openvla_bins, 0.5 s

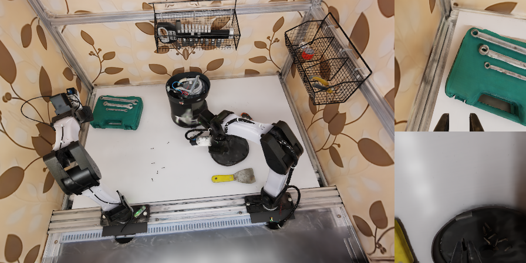R 79 89 988, -6 53 85, 9 -84 53, 4. L -507 -82 975, -17 -21 96, 97 -23 13, 19. Camera 956, -2 -52 -86

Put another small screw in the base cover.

139 124 144 127 124 128 0 128 128 128 128 128 128 51
